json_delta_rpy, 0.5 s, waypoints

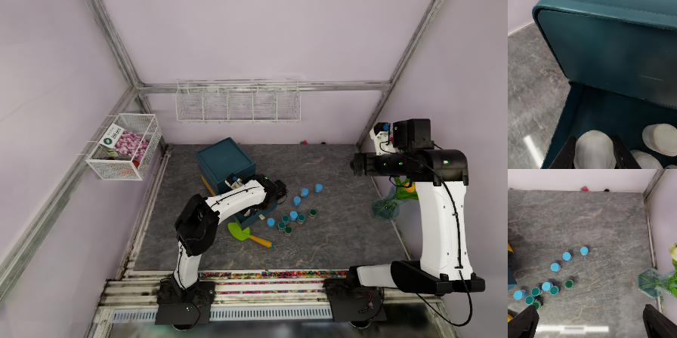R 287 -301 390, 64 0 -77, 0 -100 0, 89. L 311 129 157, 48 58 -66, 76 -64 -1, 32. Camera -126 70 891, 62 -2 -78, -2 -100 1

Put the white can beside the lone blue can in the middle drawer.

{"right": {"position": {"x": -0.2, "y": 0.1, "z": 0.1}, "rotation": {"roll": 0.0, "pitch": 0.0, "yaw": -0.1}}, "left": {"position": {"x": 9.7, "y": 8.1, "z": -36.5}, "rotation": {"roll": -0.6, "pitch": -0.1, "yaw": -0.3}, "grip": 0.30}}
